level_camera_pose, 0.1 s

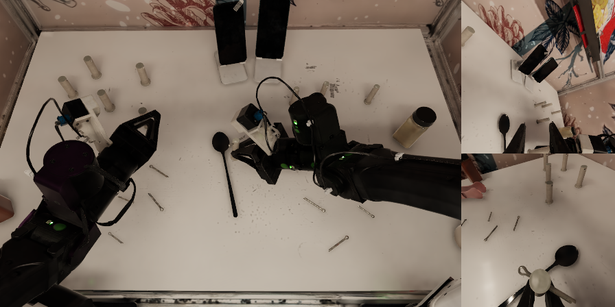R 13 595 299, -80 52 30, 40 9 91, 13. L -143 497 312, 39 20 90, 55 -83 -5, 24. Camera 700, -1 90 44, 100 1 0
R503649325420552530540509591013 L464624328539520590555417495024

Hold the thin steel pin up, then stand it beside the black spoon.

R492648333424548545555509583000 L459627329532531590559419507025
